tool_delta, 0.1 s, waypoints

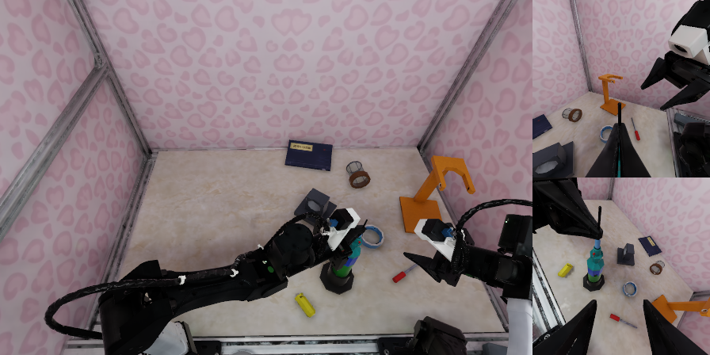R 328 582 284, -53 58 62, 56 -31 77, 61. L 208 579 315, 91 2 42, 42 -1 -91, 3. Camera 871, 0 78 63, 100 0 0

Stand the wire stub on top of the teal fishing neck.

R500500500501500500501 L492500500500498500497
